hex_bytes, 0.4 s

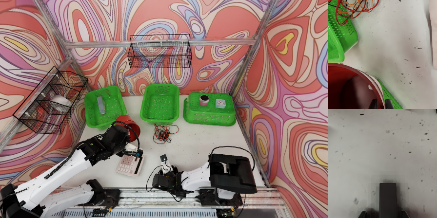R -21 839 264, -27 69 67, 93 1 37, 34. L -214 680 356, 15 79 60, -41 60 -68, 7. Camera 853, -3 76 65, 100 3 0

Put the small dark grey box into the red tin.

8187FA7F882481180DB2A800800800800800800FFF
